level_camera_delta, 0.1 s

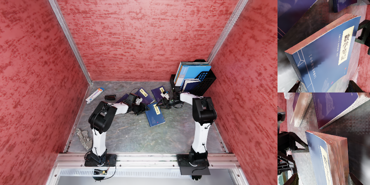R 180 813 511, -83 55 0, 54 82 19, 60. L 71 821 471, 80 59 12, 60 -80 -2, 59. Camera 883, 1 78 63, 100 -1 0

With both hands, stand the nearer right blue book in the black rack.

R467484507501504505499 L488477522507513492501
